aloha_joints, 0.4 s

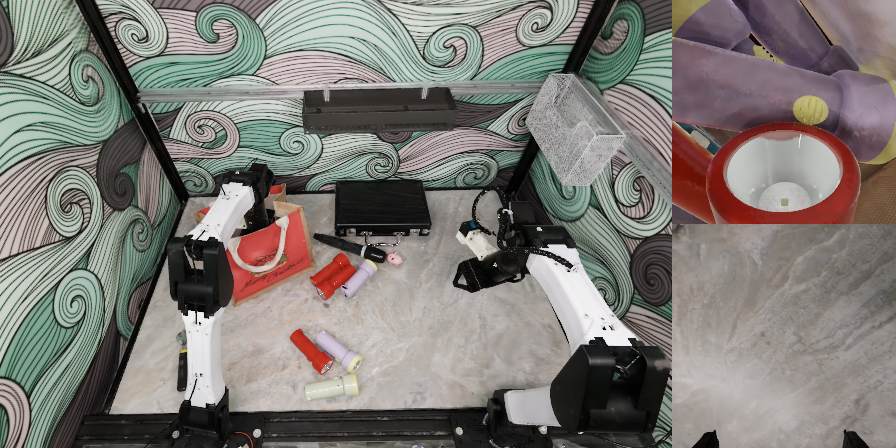R joints -3 78 68 -65 -18 -20, 279 -264 168, 28 29 -92, 37 -91 -18, 58. L joints -9 127 118 -75 -5 -87, 452 247 110, 12 7 -99, 97 -21 10, 34. Camera -161 25 879, 66 2 -75, -1 -100 -3
[-0.156, 2.219, 2.063, -1.315, -0.084, -1.511, 0.37, -0.046, 1.361, 1.187, -1.133, -0.312, -0.346, 0.62]

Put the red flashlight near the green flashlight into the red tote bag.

[-0.141, 2.253, 2.041, -1.339, -0.026, -1.533, 0.19, -0.046, 1.361, 1.187, -1.133, -0.312, -0.346, 0.63]
